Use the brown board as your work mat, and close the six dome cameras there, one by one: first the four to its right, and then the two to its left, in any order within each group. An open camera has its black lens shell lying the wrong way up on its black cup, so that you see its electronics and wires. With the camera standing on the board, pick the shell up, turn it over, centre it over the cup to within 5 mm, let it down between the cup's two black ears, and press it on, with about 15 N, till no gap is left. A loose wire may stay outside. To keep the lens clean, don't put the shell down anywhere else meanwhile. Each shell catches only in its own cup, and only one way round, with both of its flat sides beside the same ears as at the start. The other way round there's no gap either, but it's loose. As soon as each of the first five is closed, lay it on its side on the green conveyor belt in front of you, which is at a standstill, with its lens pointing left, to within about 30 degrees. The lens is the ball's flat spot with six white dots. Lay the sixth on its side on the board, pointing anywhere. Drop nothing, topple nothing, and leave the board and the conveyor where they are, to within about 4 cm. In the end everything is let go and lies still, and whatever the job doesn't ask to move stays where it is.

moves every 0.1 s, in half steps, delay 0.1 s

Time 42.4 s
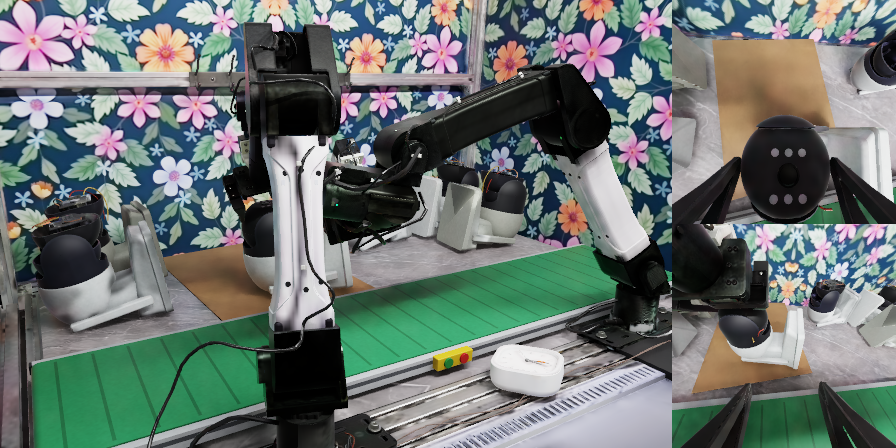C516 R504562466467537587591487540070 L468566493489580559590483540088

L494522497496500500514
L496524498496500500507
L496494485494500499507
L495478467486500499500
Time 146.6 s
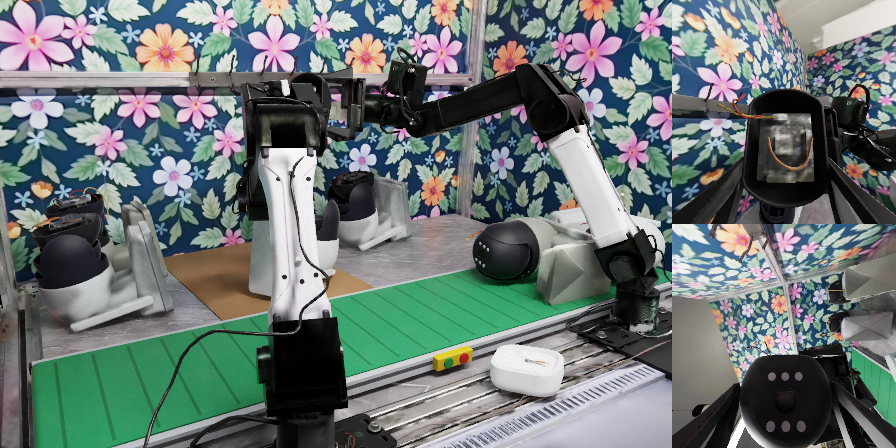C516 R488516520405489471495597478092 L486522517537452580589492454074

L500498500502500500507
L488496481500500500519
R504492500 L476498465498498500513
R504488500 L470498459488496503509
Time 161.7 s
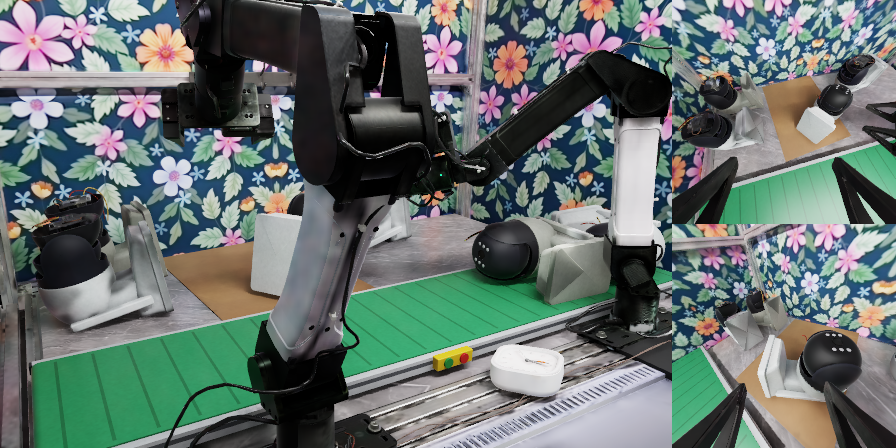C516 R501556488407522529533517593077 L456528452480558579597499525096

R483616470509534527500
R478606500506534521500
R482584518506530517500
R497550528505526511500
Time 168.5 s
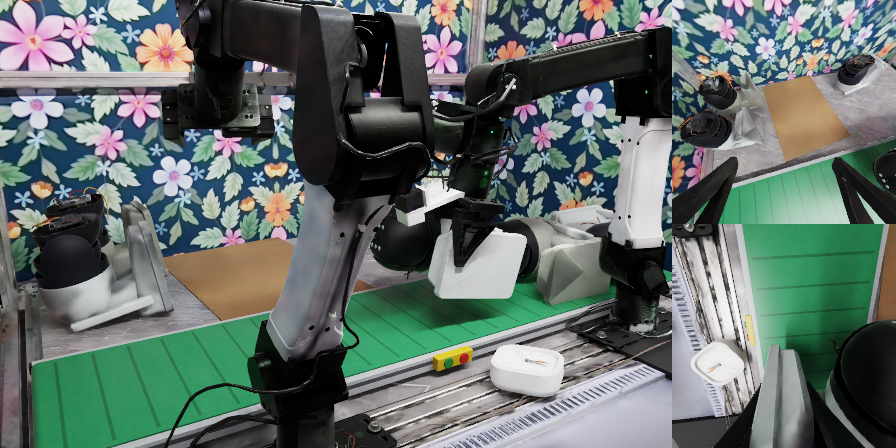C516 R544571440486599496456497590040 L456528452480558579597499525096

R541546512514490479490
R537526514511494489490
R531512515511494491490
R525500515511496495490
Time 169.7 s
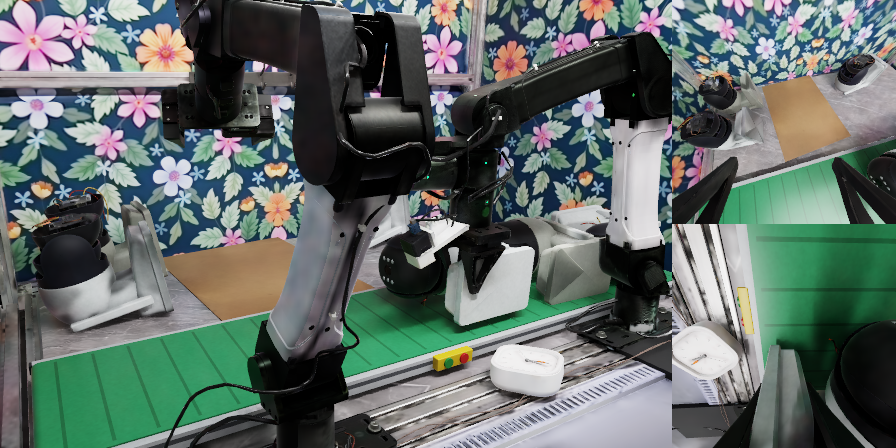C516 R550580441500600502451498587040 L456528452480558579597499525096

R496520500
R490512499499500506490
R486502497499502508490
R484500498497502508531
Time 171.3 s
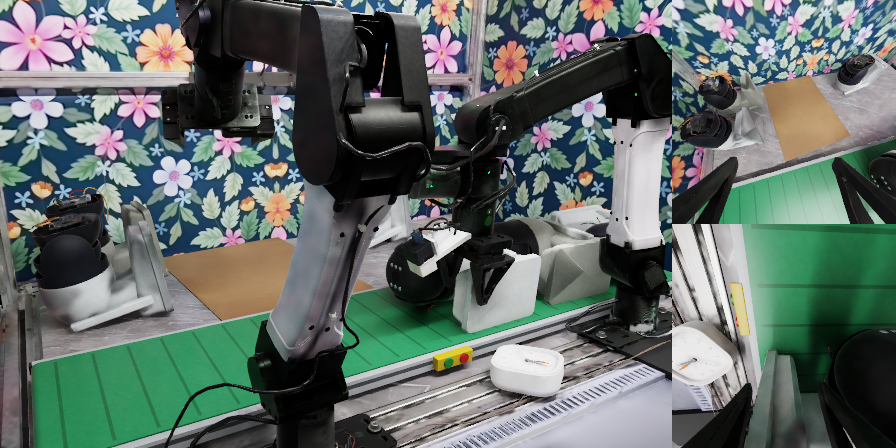C516 R550583441498600503450496587069 L456528452480558579597499525096

hold
R502472500
R502444500
R498410500
R500390502
R509384529507512511500
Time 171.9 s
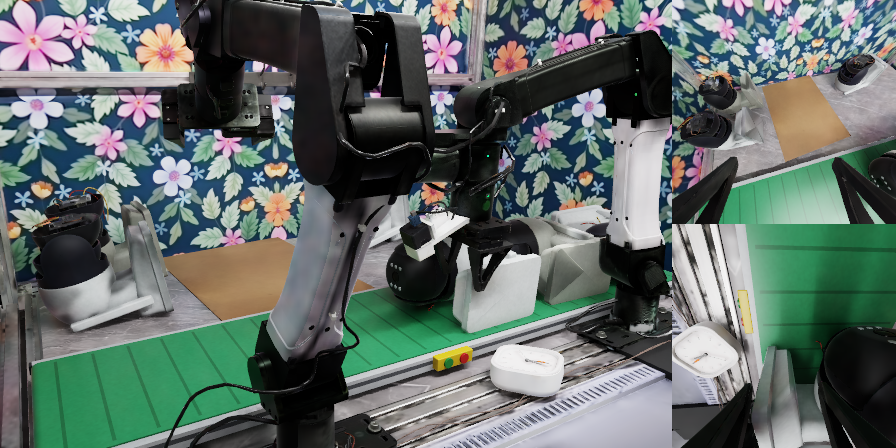C516 R548575441496600503451496587069 L456528452480558579597499525096

R518384556512524519500
R523402601519538530500
R516412636524548541500
R507438662529554547500
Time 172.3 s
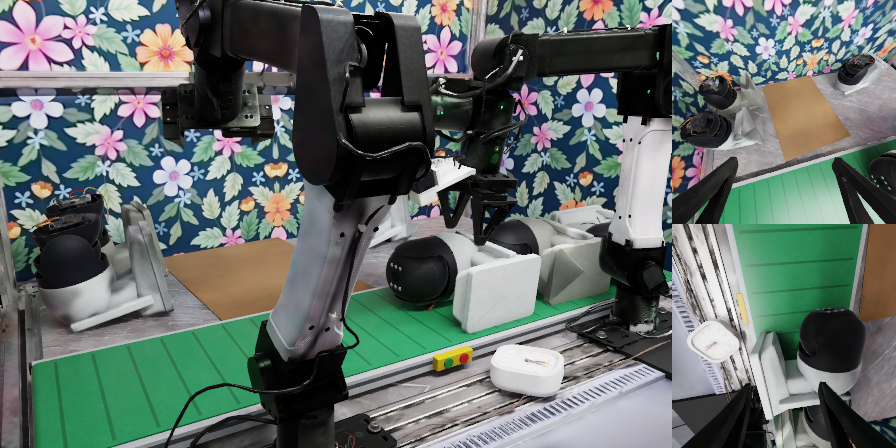C516 R550559448486599506462489592069 L456528452480558579597499525096

R500462669531554548500
R488480672531552550500
R475482676532550556500
R465484677534548560500
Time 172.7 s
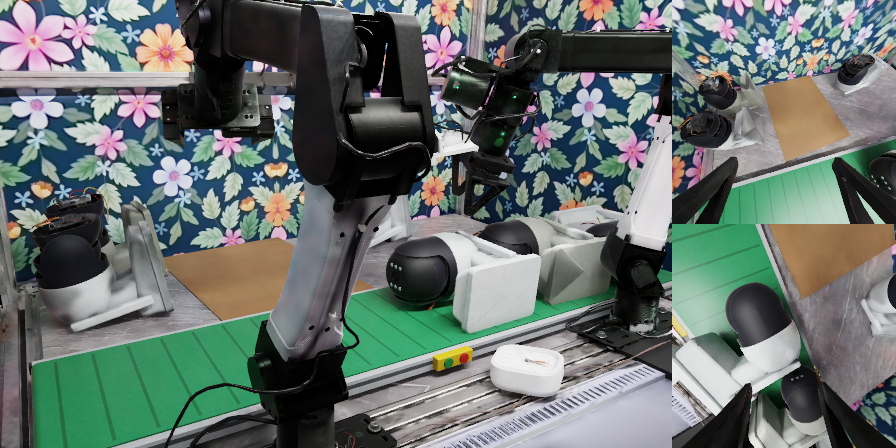C516 R554555474471593524496474597069 L456528452480558579597499525096

R459480679536546562500
R451478680537546564500
R448476684539546567500
R448476686541548569500
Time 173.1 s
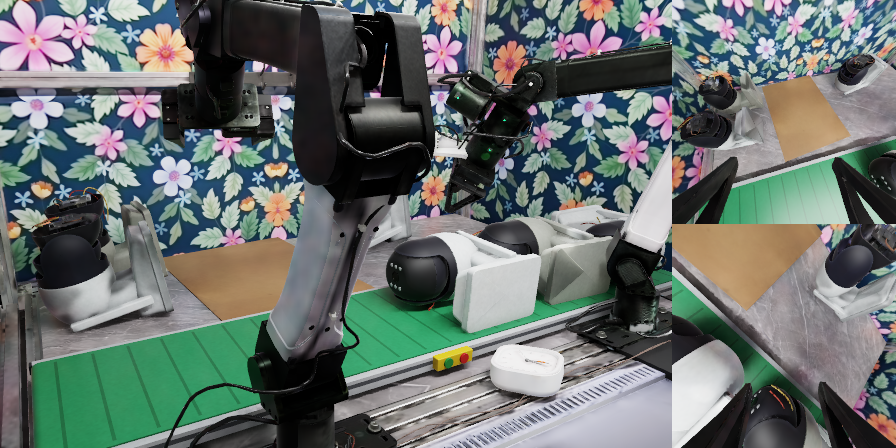C516 R554560500462582543530467589069 L456528452480558579597499525096

R446476687541548569500
R446478687541550571500
R448474686543554573500
R451466674543552573500
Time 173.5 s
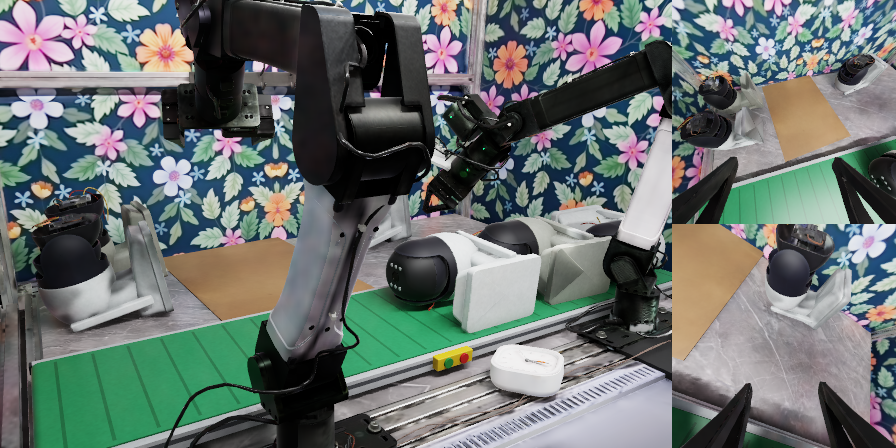C516 R550568526459567562559467574069 L456528452480558579597499525096

R456460664543552571500
R466450633540544563500
R472442610536536554500
R480426576534526544500
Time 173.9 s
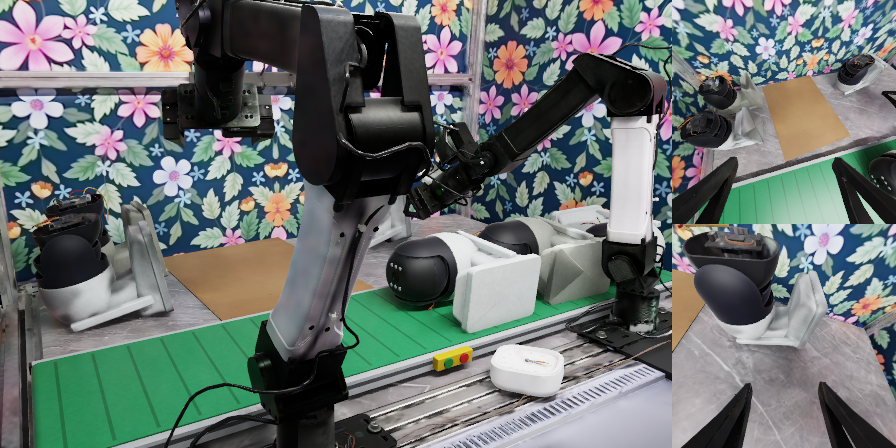C516 R545575545462552576579475556069 L456528452480558579597499525096

R484418557531518533500
R488420539525512527500
R490430533522510520500
R493440529518510518500
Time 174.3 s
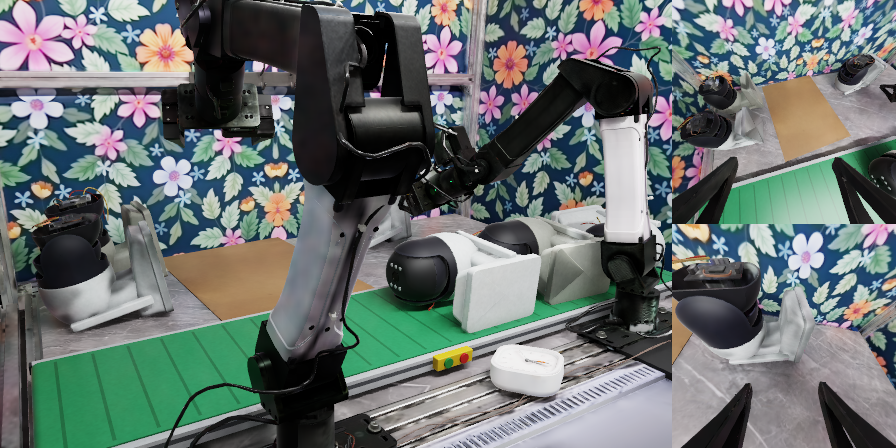C516 R544573550462544581584480550069 L456528452480558579597499525096

R493442527518510516500
R493450523515508514500
R496468516511504509500
R499486510506502505500
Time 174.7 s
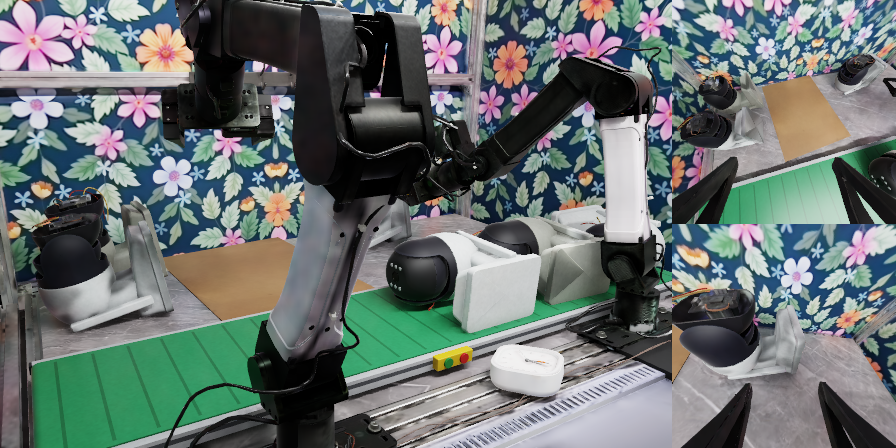C516 R543567553462536585587482546069 L456528452480558579597499525096

R500498504
hold
hold
hold
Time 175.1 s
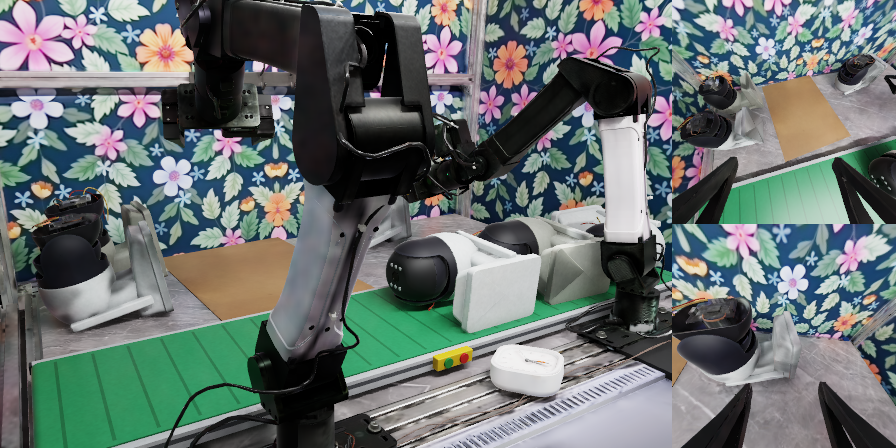C516 R543565554463534586588482545069 L456528452480558579597499525096

hold
R503500510500488500500
R507500525500478500500
R499506544500474500500
R480512552500472498500
R454520555500476498500
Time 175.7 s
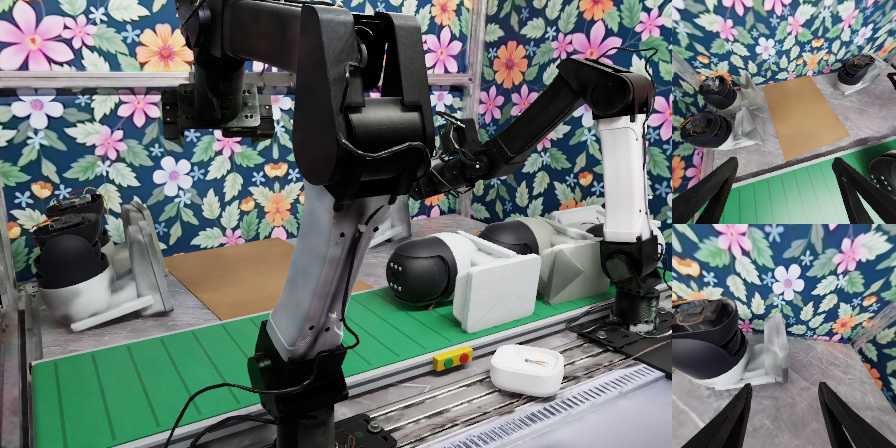C516 R546566560460534585586483548069 L456528452480558579597499525096

R440524556502480498500
R440526558502486500500
R445526561502488500500
R458520554502492500500
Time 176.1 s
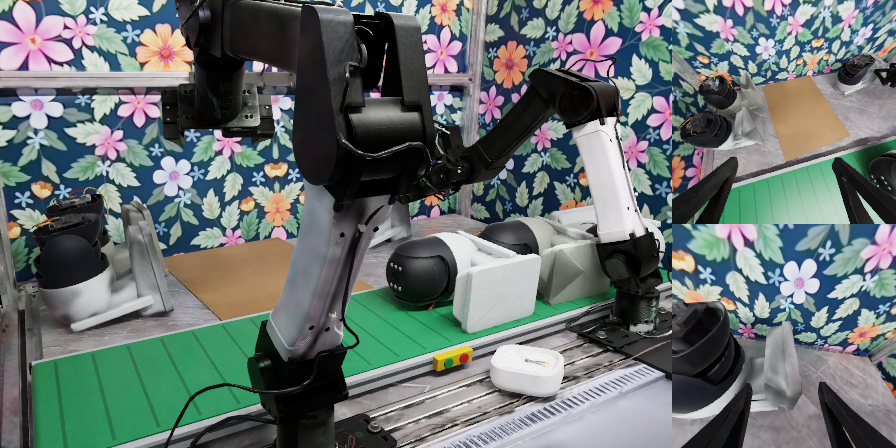C516 R538571571454535582583483553069 L456528452480558579597499525096

R467514547502494500500
R479508524500494498500
R487504509500494498500
R494504497498494498500
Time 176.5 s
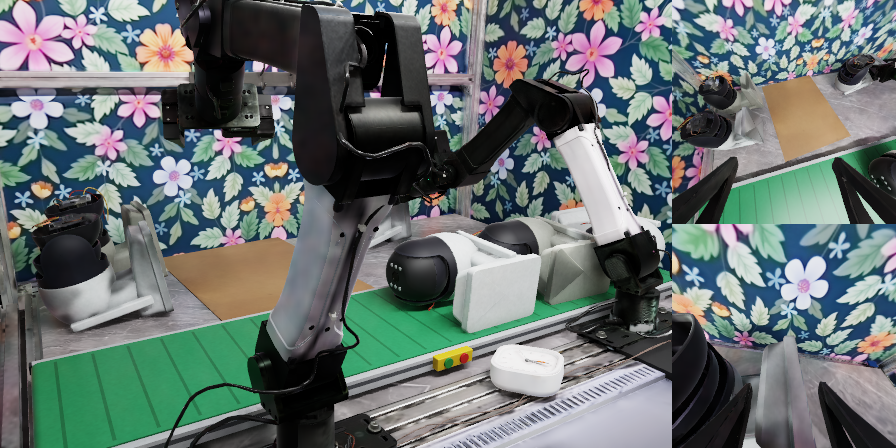C516 R533573579453533582583483554069 L456528452480558579597499525096

R496506496498494498500
R496506496498494498500
R496506496498494498500
R496506498
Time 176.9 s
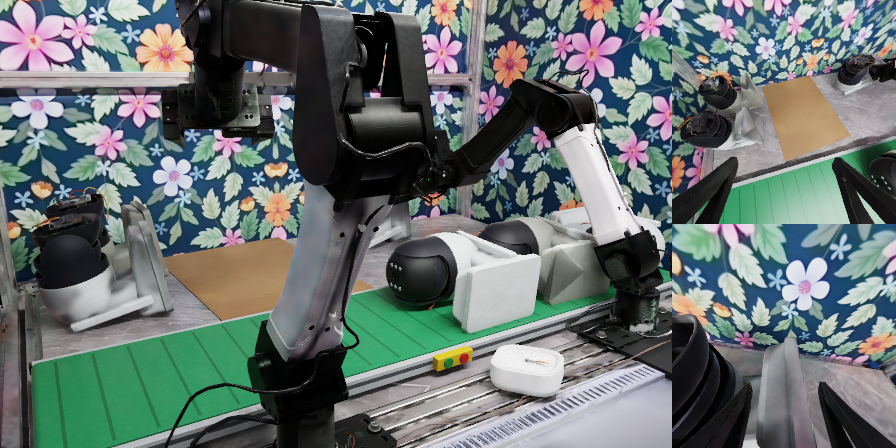C516 R533573579453533582582483554069 L456528452480558579597499525096

R498506498
R498506498
R500506498
R502506500
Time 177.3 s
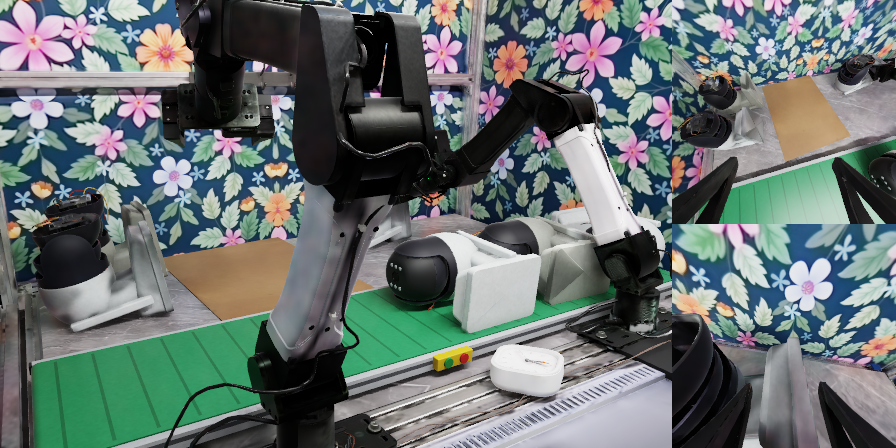C516 R533573578451533581581483556069 L456528452480558579597499525096

R502506500
R502504500
hold
hold
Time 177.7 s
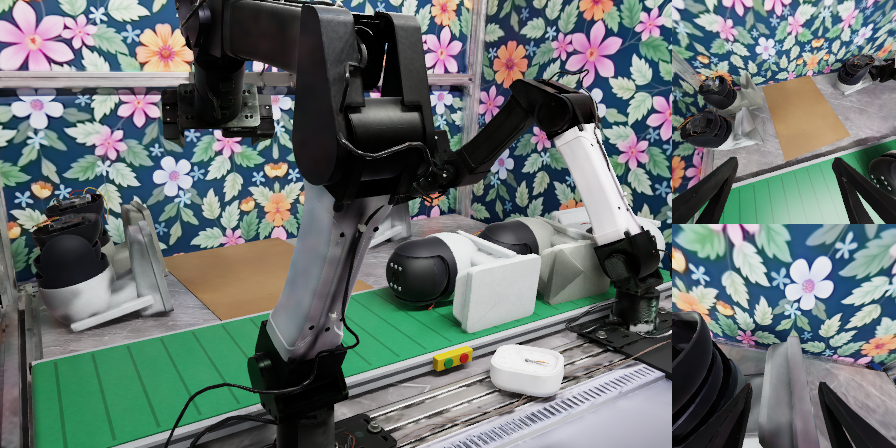C516 R533573578451534581581483556069 L456528452480558579597499525096

hold
hold
R500500500500500500460
R500500500500500498460
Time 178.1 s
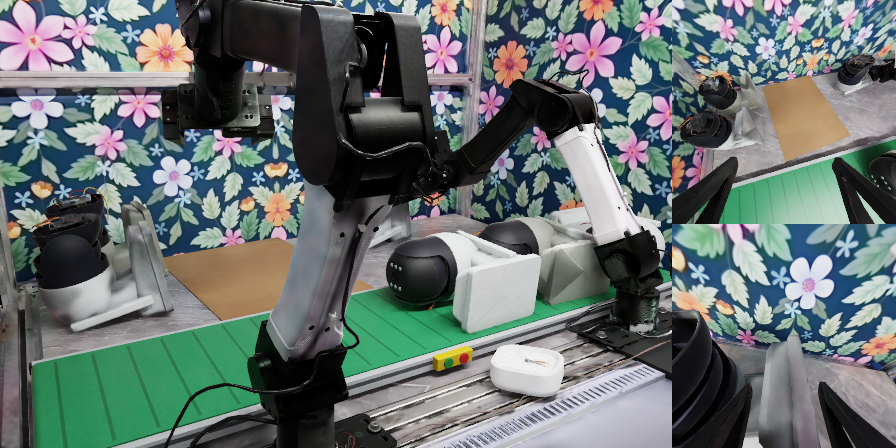C516 R533573578451534580581483556060 L456528452480558579597499525096

R500500500500500498460
R502500502500502500460
R502500502500502500460
R502500502500502500460
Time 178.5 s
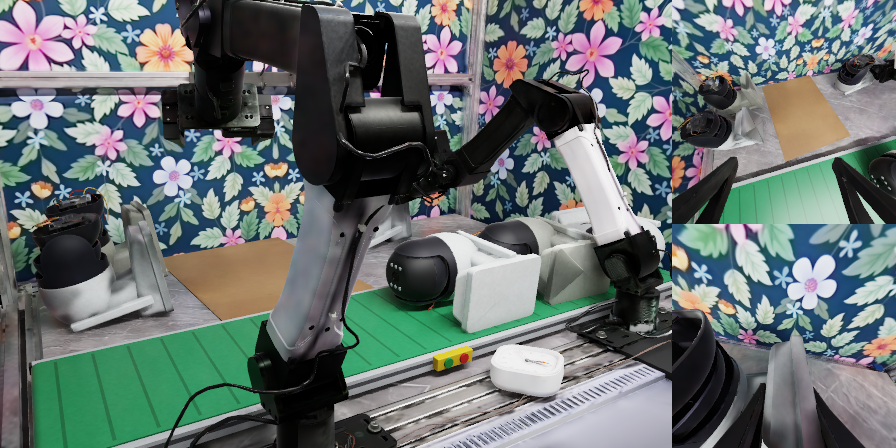C516 R532574578450534580580483557040 L456528452480558579597499525096

R498470504506502505490 L468500481500496500500
R495442508511502511490 L438500459500492502500
R495420508508502519490 L427500450498490502500
R495398508505502529490 L440502455498494500500
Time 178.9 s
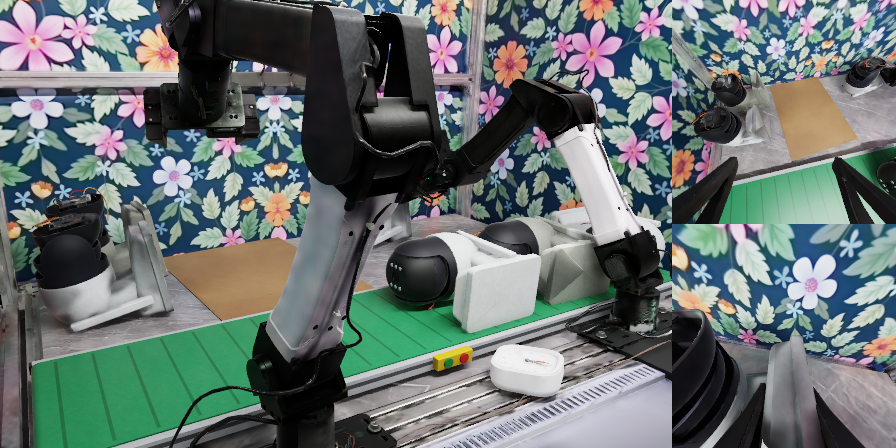C516 R532573578450535580580483557040 L448528448474557578595499531096

R495378508500500538490 L476502477
R496358504495498548490 L499496492500506500500
R484336482499506548490 L514492501500508500500
R468312456505514547490 L514492501500508500500
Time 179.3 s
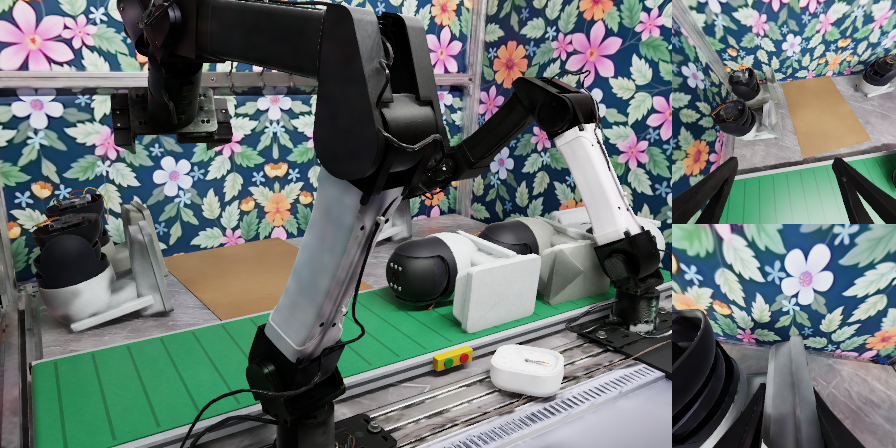C516 R534574579452540578582491556040 L441529443472558577594499535096

R444300418513520544490 L512492501
R419290387521522545490 L512492501
R408298364523522545490 L510490501
R416316358521524545490 L504492500
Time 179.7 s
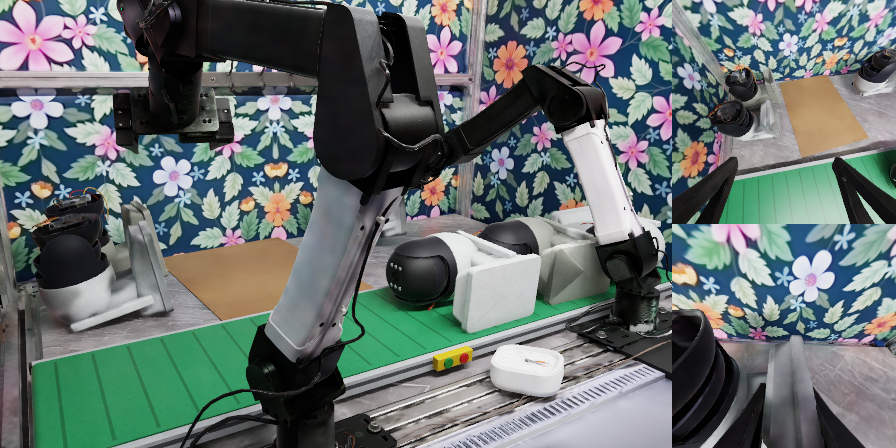C516 R527566566457544579587495550040 L442529443473558577594499533096

R434340364517528544490 L502496500
R449358372516532542490
R453366376514536542490
R451364374513536546490
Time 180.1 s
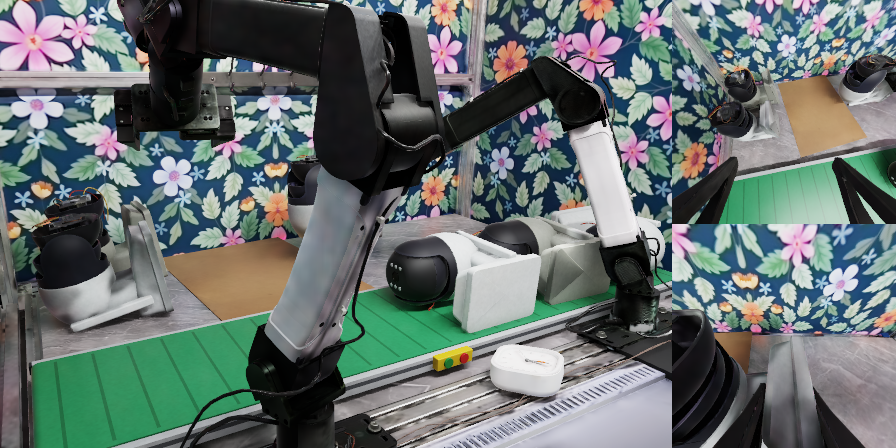C516 R512561541461543581588493546040 L443528443474558577595499532096

R445372372513536548490
R445396372511538545490
R450438380508540537490
R460472387505540531490
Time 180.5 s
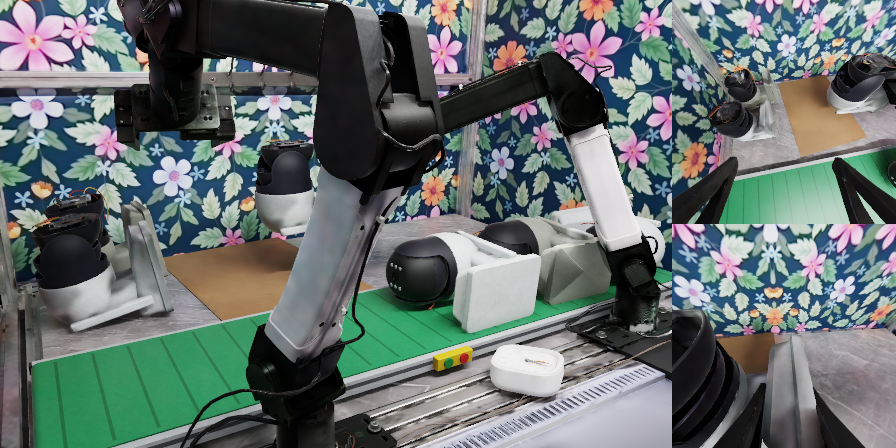C516 R499552517464538586592498539040 L443528443474558577595499532096

R484496420506538521490
R503504448511538513490
R522502482514532499490
R528496503519526490490
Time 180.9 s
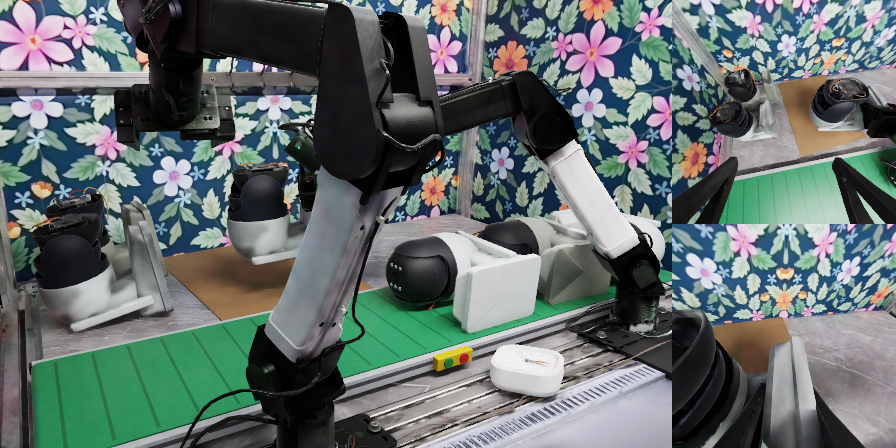C516 R491562500473541587595495532040 L443528443474558577595499532096

R529482511519518488490
R523472510521514490490
R515452510520512502490
R509438511521512510490
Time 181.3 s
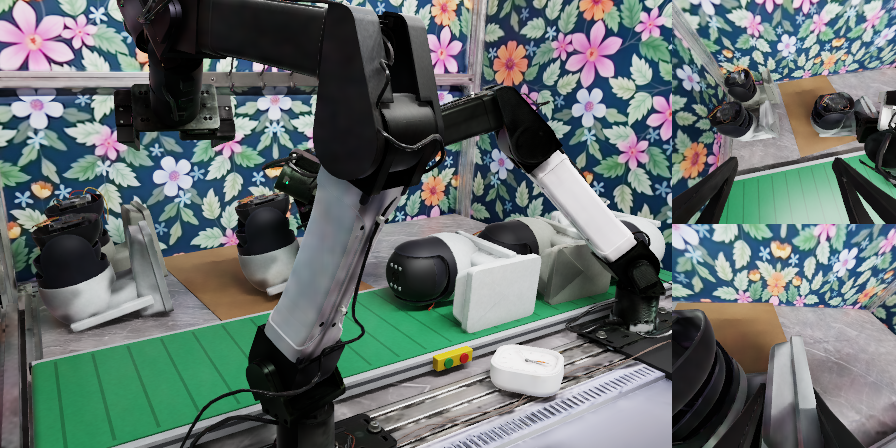C516 R494571500482544588593479529040 L443528443474558577595499532096

R507430511520512516490
R507432511520512516490
R507434511520512516490
R507434511520512518490
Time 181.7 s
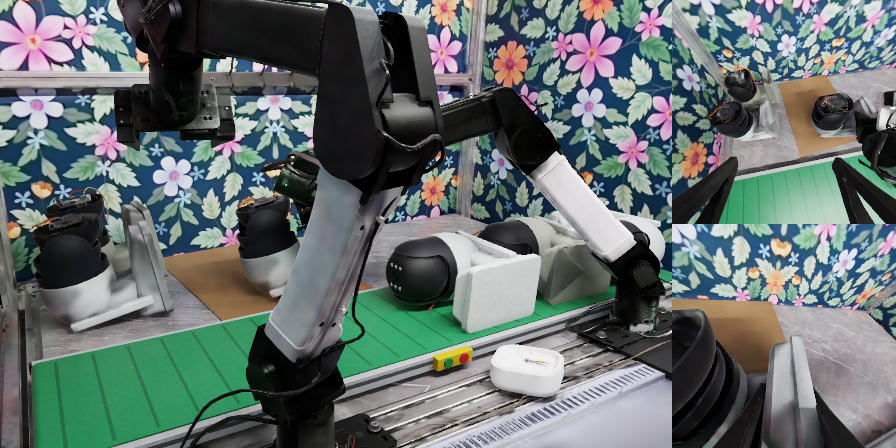C516 R494571500483544588593477529040 L443528443474558577595499532096

R507438511518512518490
R507446511516510516490
R505470509513508513490
R505494507509506511490
